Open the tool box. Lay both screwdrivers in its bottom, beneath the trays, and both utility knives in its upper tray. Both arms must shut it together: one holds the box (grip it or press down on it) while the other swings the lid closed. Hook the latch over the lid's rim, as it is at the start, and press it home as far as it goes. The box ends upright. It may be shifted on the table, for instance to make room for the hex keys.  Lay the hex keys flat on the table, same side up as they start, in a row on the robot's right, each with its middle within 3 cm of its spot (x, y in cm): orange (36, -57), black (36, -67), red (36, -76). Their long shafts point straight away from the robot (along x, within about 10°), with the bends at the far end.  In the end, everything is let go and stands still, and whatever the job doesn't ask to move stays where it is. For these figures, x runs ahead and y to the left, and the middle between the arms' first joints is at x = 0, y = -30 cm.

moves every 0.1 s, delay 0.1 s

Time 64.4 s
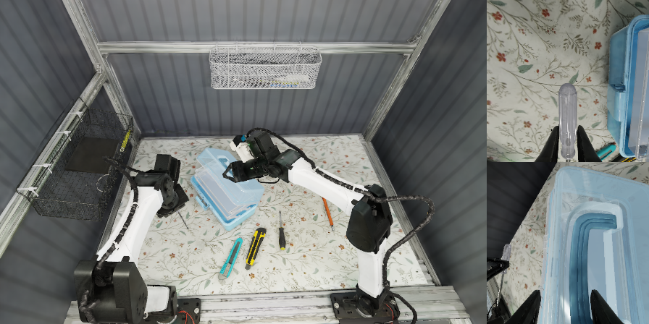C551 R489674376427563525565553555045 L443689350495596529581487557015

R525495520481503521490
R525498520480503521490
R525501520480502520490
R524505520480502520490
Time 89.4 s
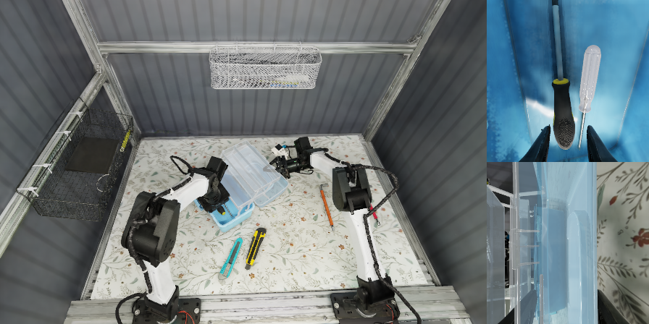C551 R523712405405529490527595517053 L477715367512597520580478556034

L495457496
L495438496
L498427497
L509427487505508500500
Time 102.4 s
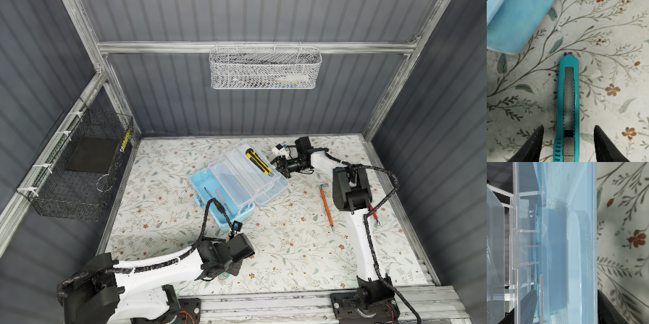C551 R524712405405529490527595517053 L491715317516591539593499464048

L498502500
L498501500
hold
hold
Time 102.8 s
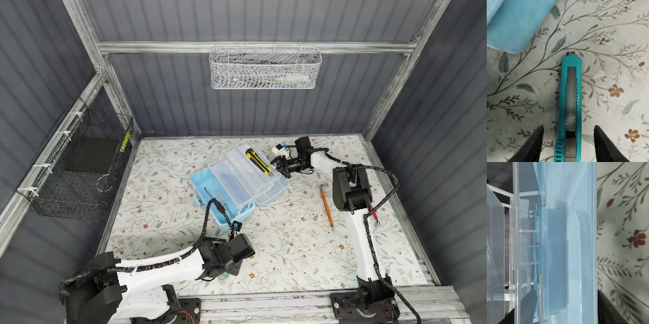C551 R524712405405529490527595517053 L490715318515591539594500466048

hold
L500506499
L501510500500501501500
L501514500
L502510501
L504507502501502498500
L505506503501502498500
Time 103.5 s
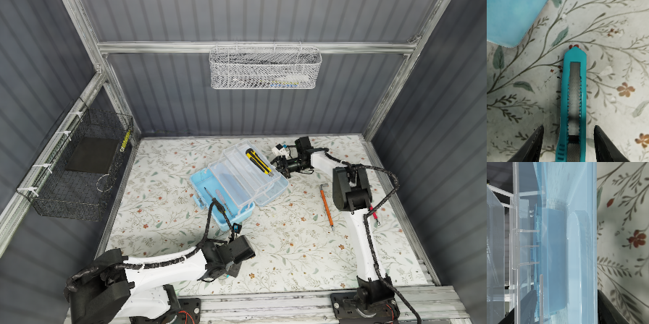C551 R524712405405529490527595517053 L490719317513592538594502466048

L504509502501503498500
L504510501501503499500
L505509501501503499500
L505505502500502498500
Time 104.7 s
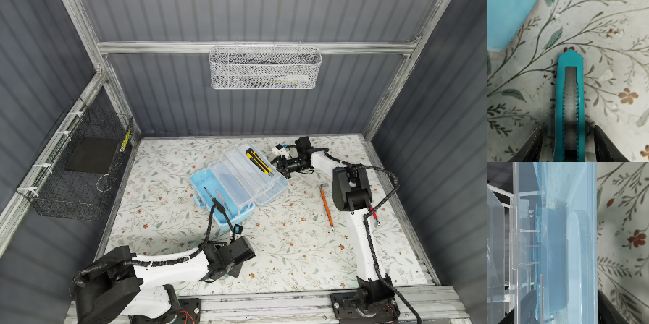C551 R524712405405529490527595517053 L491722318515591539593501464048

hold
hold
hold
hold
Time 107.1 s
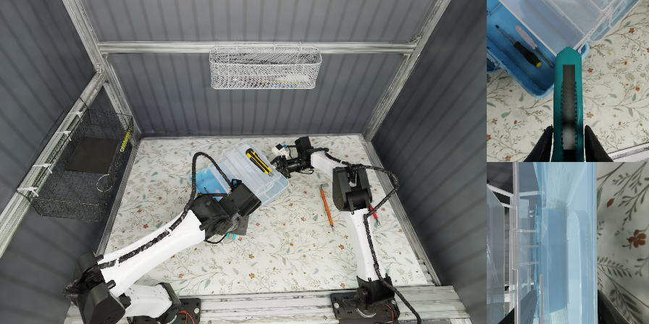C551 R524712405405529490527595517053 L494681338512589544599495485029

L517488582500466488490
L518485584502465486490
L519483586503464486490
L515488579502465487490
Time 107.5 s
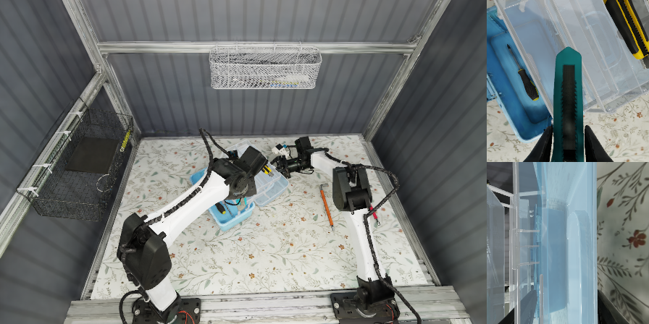C551 R524712405405529490527595517053 L499679366504588547597485519029

L510493571501466489490
L503506548499473493490
L498515530498480496490
L495523510498487499490
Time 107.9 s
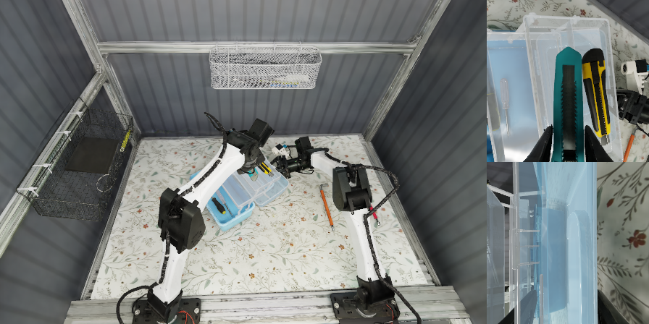C551 R524712405405529490527595517053 L504678390500587550585473546029

L496523503499492499490
L497516502501495500490
L498506503502496499490
L500493506504497498490
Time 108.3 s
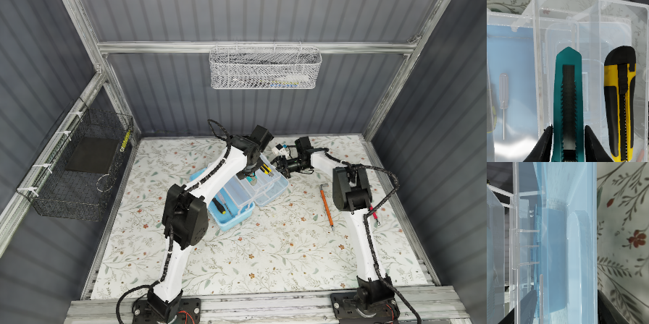C551 R524712405405529490527595517053 L502687390496589545582476553029

L499492504503497499490
L499492503503498499490
L498492503503498499490
L499492503503498499490
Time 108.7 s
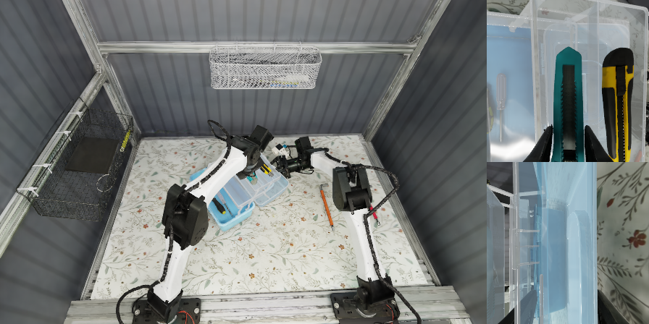C551 R524712405405529490527595517053 L503687390497589546581475553029

L499493502
L499494502
L499494501
L500494501
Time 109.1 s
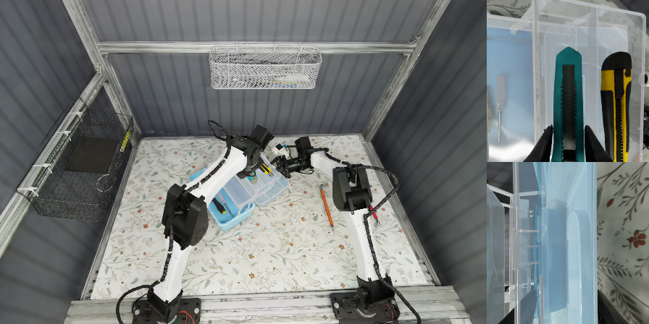C551 R524712405405529490527595517053 L502687391496588547580475554029

L500495500
L500495500
L500495500
L500496500
hold
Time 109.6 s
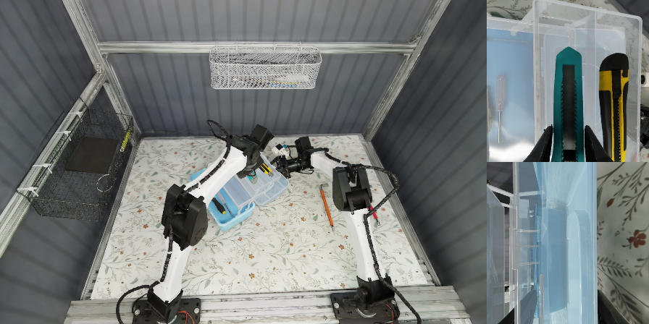C551 R524712405405529490527595517053 L502686391496588548580474554029

hold
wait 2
L500500500500500500514
L500500500500500500511
L500500500500500500509
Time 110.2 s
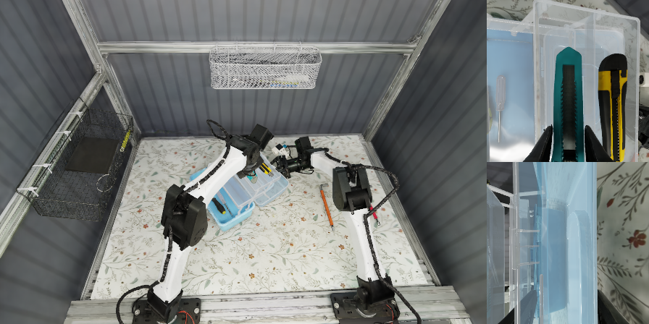C551 R524712405405529490527595517053 L502685391496587548580474554034

hold
hold
hold
L500484497
L500467494
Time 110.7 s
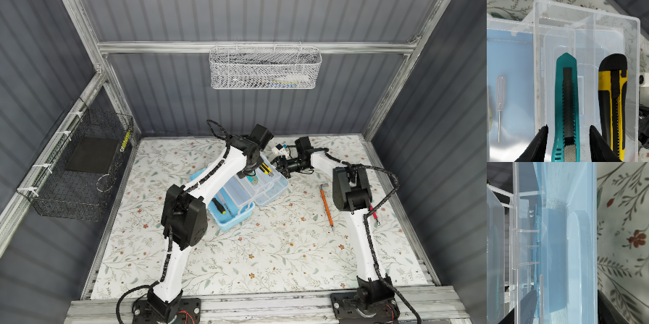C551 R524712405405529490527595517053 L502685391496587549580473554039

L492457489501501496500
L482462483501502493500
L465487477501504487500
L455500478504506479500
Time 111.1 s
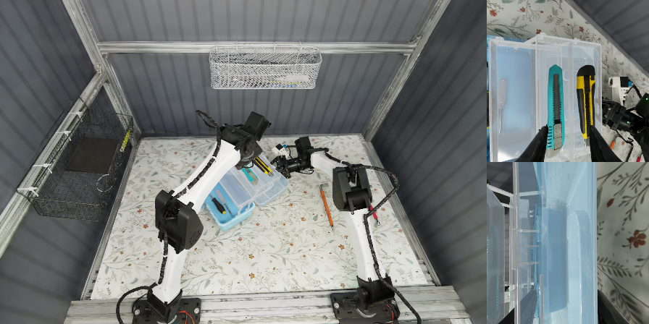C551 R524712405405529490527595517053 L499669390502583555577464552039

L455507484508508472500
L466502495514510467500
L475500500518512465500
L478500500519514464500
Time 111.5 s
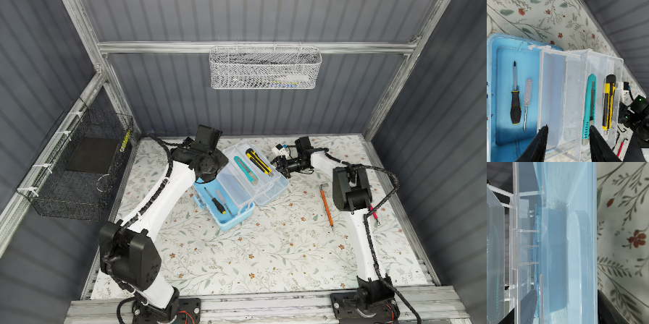C551 R524712405405529490527595517053 L476670380519578560564444552039

L477497498520515464500
L477493497522516464500
L476495495522517465500
L476499492523518467500
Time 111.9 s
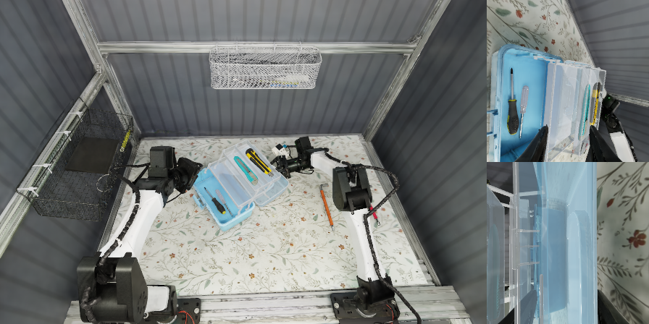C551 R524712405405529490527595517053 L459673378541557571541419541039

L480510492520517472500
L485518492517517478500
L491527494514516484500
L491536494511515488500
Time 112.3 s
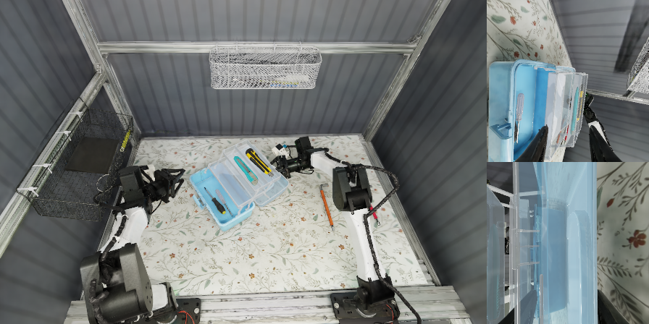C551 R524712405405529490527595517053 L446679376555533577520406527039

L490541492509513491500
L488541492509511493500
L493541492509510494500
L492541493508508495500
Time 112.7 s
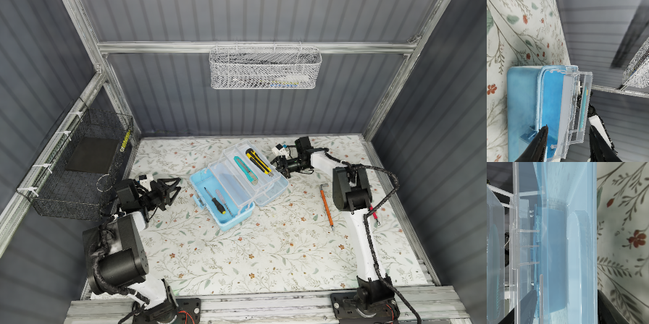C551 R524712405405529490527595517053 L441692376561526575512403523039

L500500500500500500500
L500500500500500500500
L506483497
L506490499502502501500
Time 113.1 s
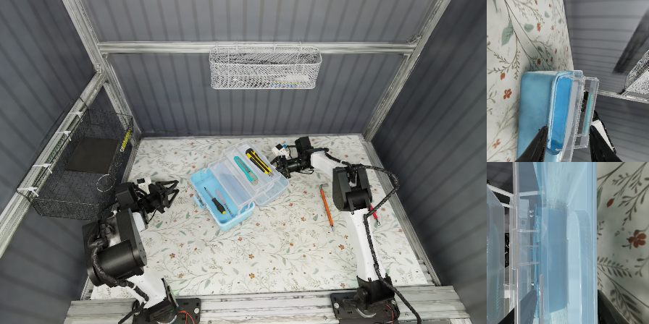C551 R524712405405529490527595517053 L439694376559526576512404524039

hold
hold
hold
L502500499501503499500
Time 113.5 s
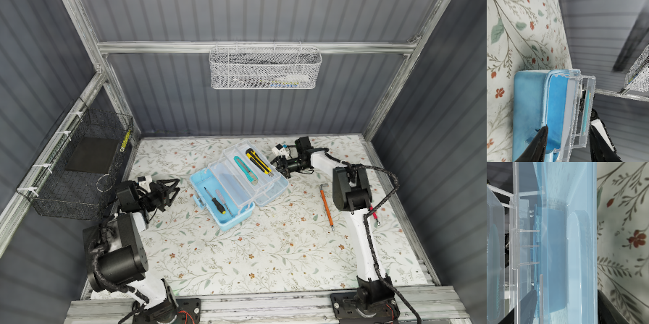C551 R524712405405529490527595517053 L440692376558526577513403523039

L502500499501503499500
L506506501502500498500
L509511502504498498500
L512517503505495497500
L514525502504493497500
L514525502504492497500
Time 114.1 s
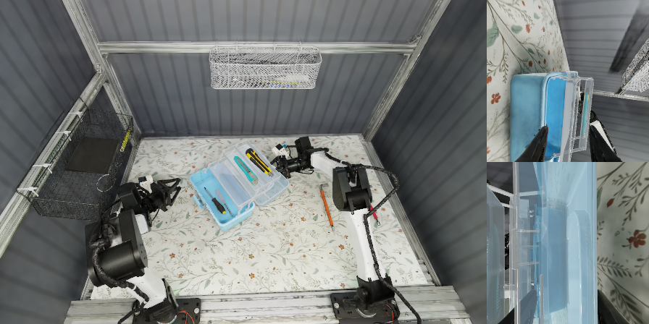C551 R524712405405529490527595517053 L441694377557522579511402519039

L510520504505491498500
L507517504505492498500
L505517504505493499500
L504518503504495499500
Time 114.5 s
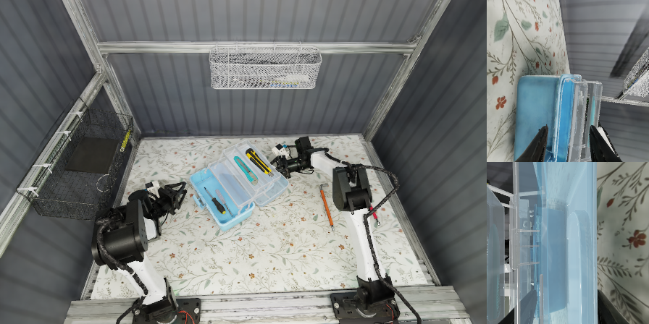C551 R524712405405529490527595517053 L444701379553519583508402517039

L504519501502497500500
L504514498
L504509496
L508506501
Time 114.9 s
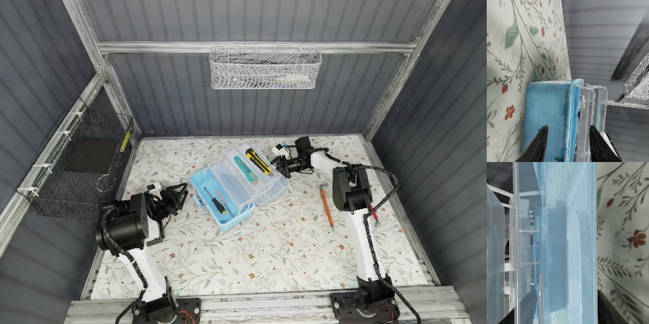C551 R524712405405529490527595517053 L444705381551517585508401515039

L511508505
L513508509
L512507512
L510505512
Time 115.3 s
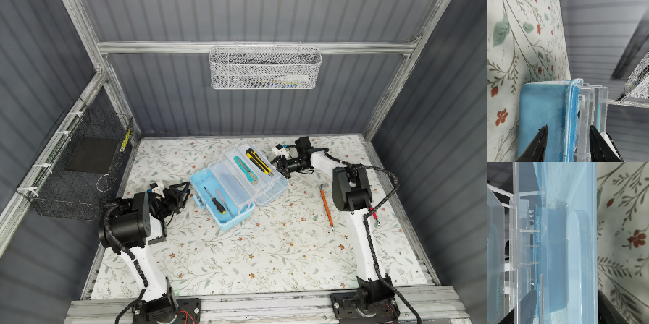C551 R524712405405529490527595517053 L447704383551516584508401514039

L510507512498498499500
L507509507497498499500
L505512503497498499500
L502513499496498498500
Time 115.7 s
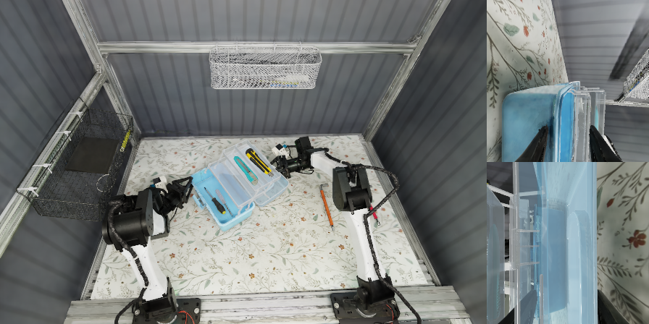C551 R524712405405529490527595517053 L449703387551514585509401511039

L503513498496498498500
L503511497497499499500
L503511497497499499500
L503509497
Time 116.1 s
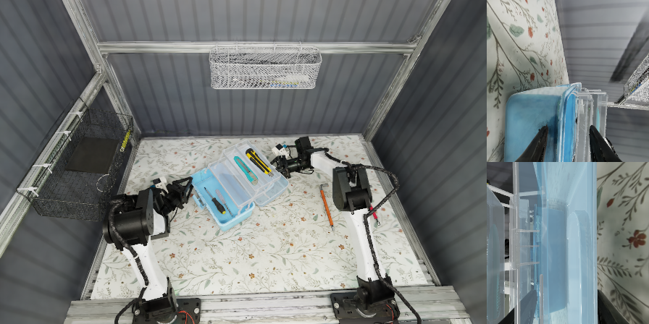C551 R524712405405529490527595517053 L449704387550516585508401513039

L502506497
L502503497
L501502497
L501502498
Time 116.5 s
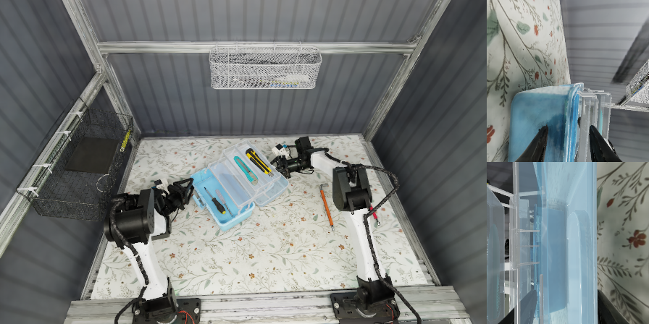C551 R524712405405529490527595517053 L449706387550517585507401515039

hold
hold
hold
L500500499500500500461
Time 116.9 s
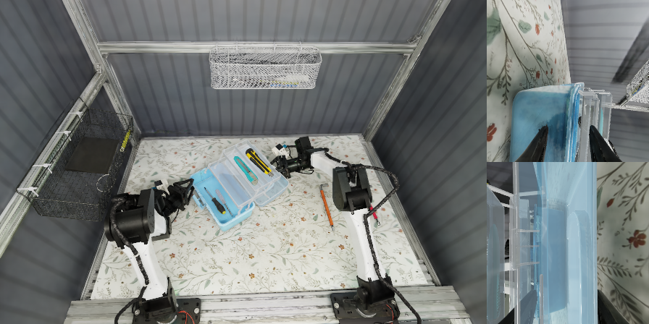C551 R524712405405529490527595517053 L450706386550517585507401515039

L500500500500500500461
L500500500500500500485
L500502500499500500494
L500502499499500500494
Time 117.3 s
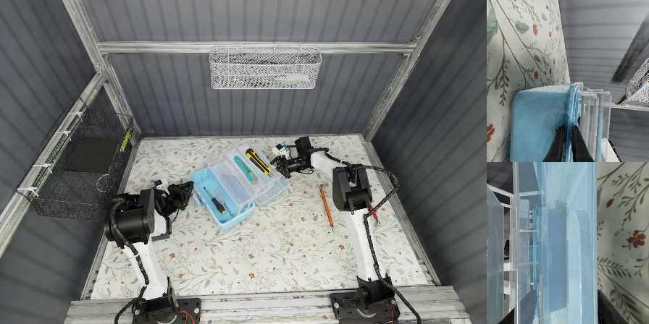C551 R524712405405529491527595517053 L450705387550516585508401514006

L500502499499500500494
R499491500501504500515 L500502499
R498483500502507499515
R498473500503508499511 L500502499
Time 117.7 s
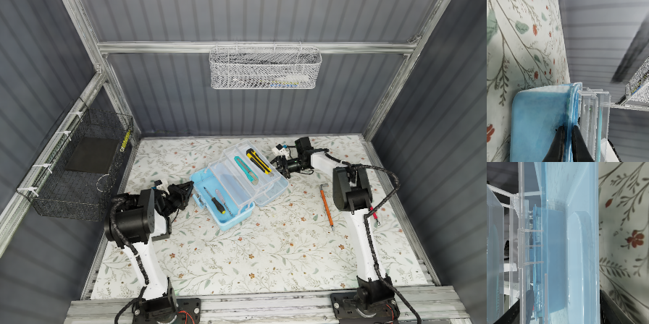C551 R524712405405529492527595516062 L450705387550516585508401514006

R497462504506509498500 L500502499
R495457504507508499500 L500502500
R494456502507508499500 L500502500
R493459501506507498505 L500502500
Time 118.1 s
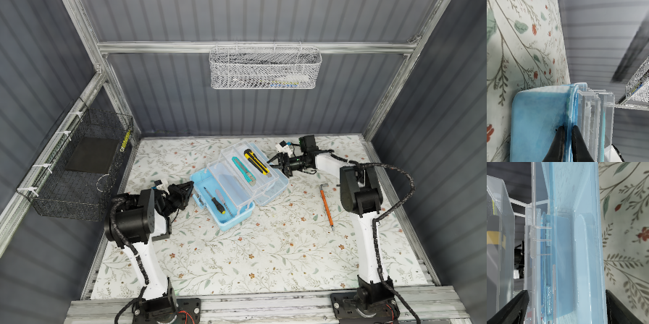C551 R525704405405531501531594517069 L450705386550516585508401513006

R492462500506507498505 L500502500
R493475500504505498500 L500502500
R494487501503504498500 L500502500
R495497501502502498500 L500502500
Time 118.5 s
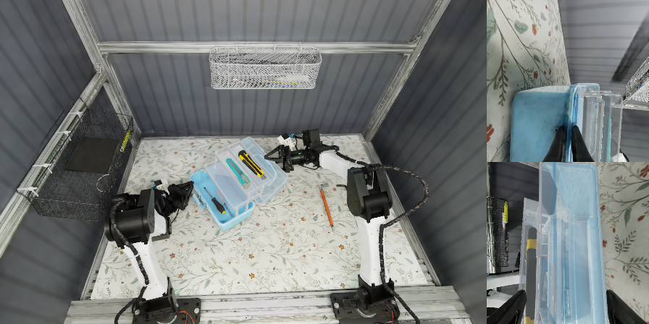C551 R524693405405531507532593519074 L450705387550516585508401513006

R497502501501502498500
R497503501 L500502500
R497503501 L500502500
R498502501
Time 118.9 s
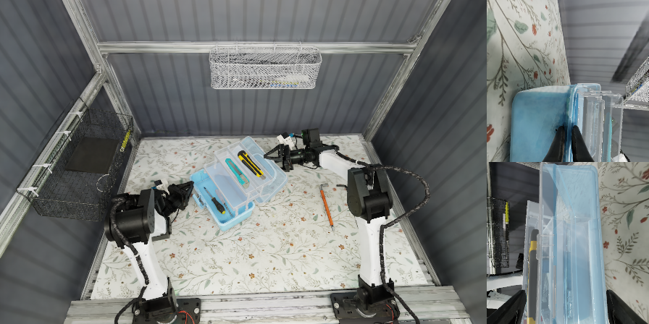C551 R523693405405531508532593519074 L450705387550516585508401513006

hold
R500501501501501500481
R501502501501500500481
R501500500501500500490
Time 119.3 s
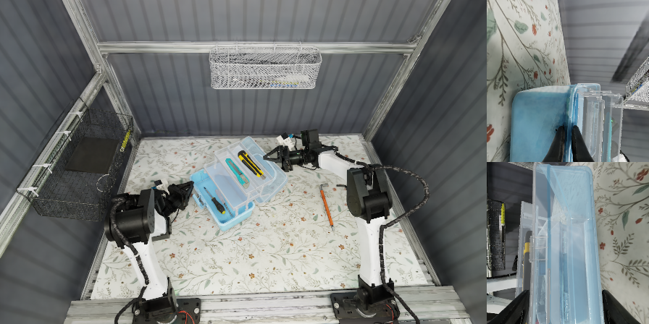C551 R523694406406533509534592519063 L450705387550516585508401513006

R501499500501499500495
R501499500501499501495
R501499500501499501495
R501499500501499500505
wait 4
R496489497506501494500
R491479494512503487500
R486472491517504480500
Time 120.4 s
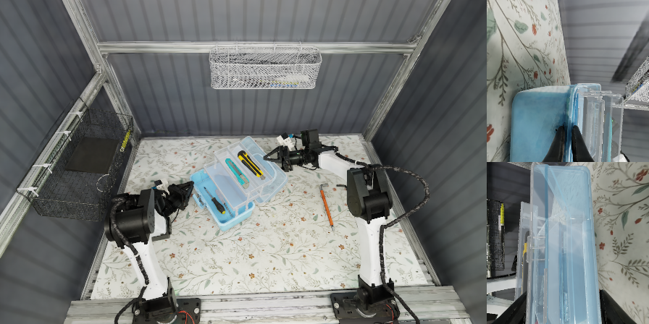C551 R523693405407535510536591521061 L450705386550516585508401513006

R482468490520505477500
R479469488521504477500
R478471487521504477500
R476474486521503478500
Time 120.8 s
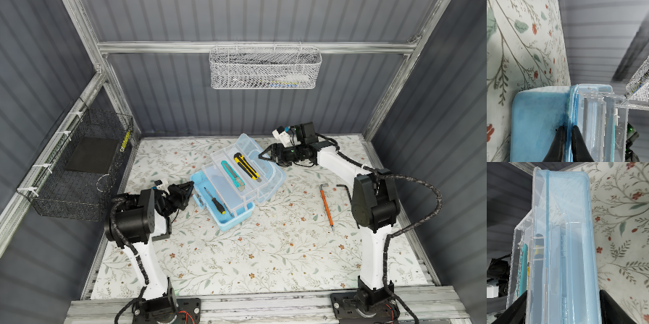C551 R519685402418552523557575534061 L450705386550516585508401514006

R474475485521502478500
R472478483521502479500
R471480482521501479500
R469483481522501479500
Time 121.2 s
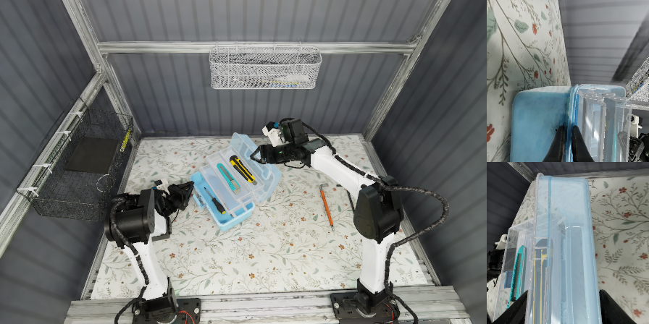C551 R512678398433563538573550546060 L450706386550516585508401514006

R468486480521500479500
R467489479521500479500
R467492478521499479500
R466496478521499479500
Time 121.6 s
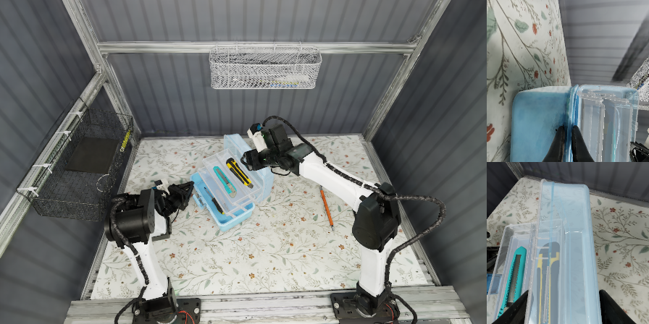C551 R504673392448566554582520554060 L450706386550516585508401514006

R465499477521499480500
R463503477520498480500
R461507478520498480500
R458511480520497479500 L496499501
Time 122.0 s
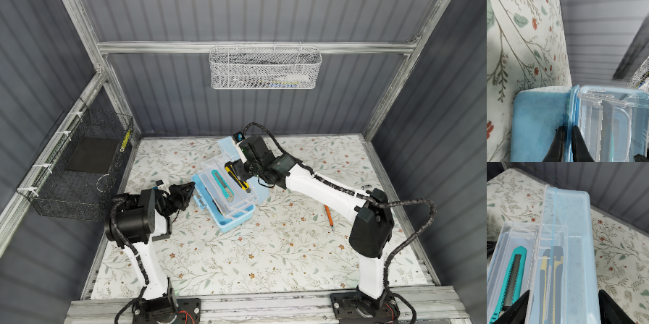C551 R497671386464563568583489554059 L451706386552516584508401514006

R456515480519496478500 L495498502
R457520480518496476500 L496498502
R458524480517496476500 L497498502
R460529481516496475500 L497498501
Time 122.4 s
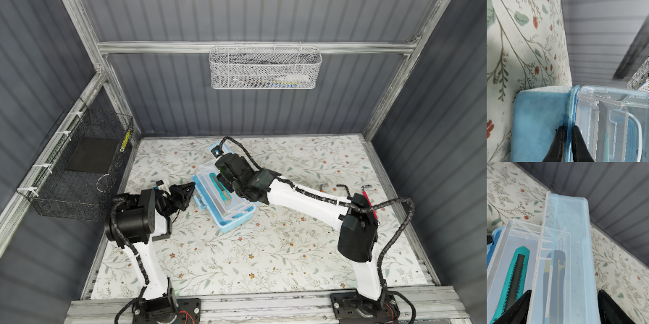C551 R488672380478555580577459550059 L451706386552517584508401515006

R461533481516497474500 L496498502
R465536481514497476508 L496498502
R468538481513497478500 L497498501
R474537479508497485514 L497498501
